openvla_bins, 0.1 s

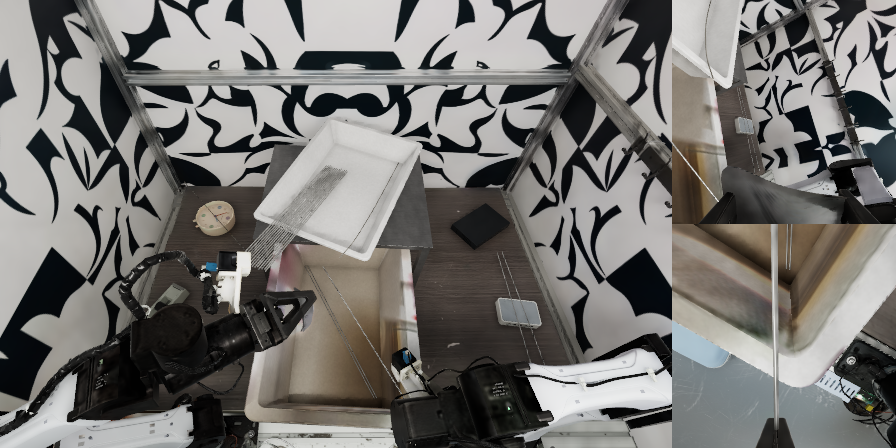R 146 344 603, -15 54 83, 88 -31 36, 2. L -55 119 532, 80 -33 50, 39 -34 -86, 61. Camera 903, 1 -61 -79

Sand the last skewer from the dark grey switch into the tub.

123 123 137 124 134 127 0 128 128 128 128 128 128 160
